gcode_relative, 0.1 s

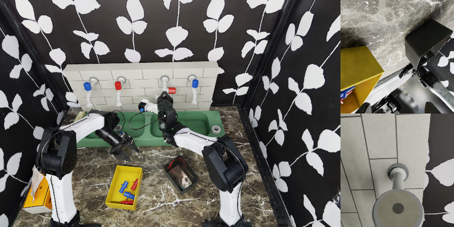R 506 -55 292, 100 4 -2, 2 -5 100, 20. L 294 94 122, -36 -70 -62, 38 -71 59, 56. Camera -143 -71 889, 67 -1 -74, -1 -100 0

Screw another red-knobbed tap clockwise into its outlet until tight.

T1 G91 G1 X0.0 Y0.0 Z0.0 A11.3 B0.4 C-0.1 S0.0
T2 G91 G1 X0.0 Y0.0 Z0.0 A0.0 B0.0 C0.0 S56.4
